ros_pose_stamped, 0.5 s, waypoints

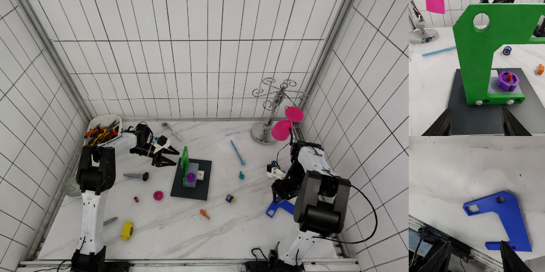R 235 -360 90, -25 18 -95, 38 -88 -27, 61. L 427 71 91, -15 -94 -32, -99 15 1, 54. Camera -126 -65 893, 65 0 -76, 0 -100 -1
right_pose: {position: {x: 0.2347, y: -0.3601, z: 0.0897}, orientation: {x: -0.965, y: -0.211, z: 0.103, w: 0.116}}
right_gripper: {position: 0.0614}
left_pose: {position: {x: 0.4274, y: 0.0714, z: 0.0913}, orientation: {x: 0.532, y: -0.614, z: 0.376, w: 0.445}}
left_gripper: {position: 0.0543}

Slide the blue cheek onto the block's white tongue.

right_pose: {position: {x: 0.2220, y: -0.4166, z: 0.0644}, orientation: {x: -0.907, y: -0.391, z: 0.153, w: -0.037}}
right_gripper: {position: 0.0622}
left_pose: {position: {x: 0.4273, y: 0.0714, z: 0.0913}, orientation: {x: 0.532, y: -0.615, z: 0.377, w: 0.445}}
left_gripper: {position: 0.0552}
